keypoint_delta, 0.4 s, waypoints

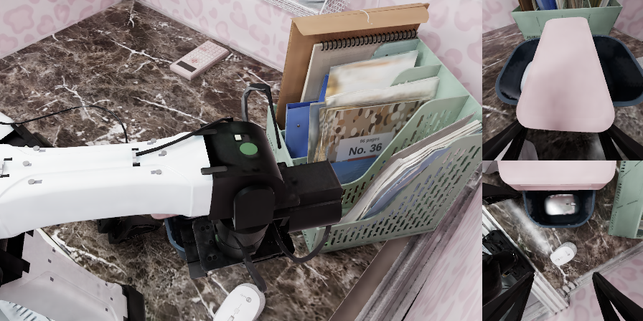R -3 526 284, -6 97 25, 96 -1 27, 81. L -164 631 441, 77 57 28, 30 5 -95, 89. Camera 691, 1 75 66, 100 -1 0

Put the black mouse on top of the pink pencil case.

R500500500496500499504500501 L465478495508488501505495501
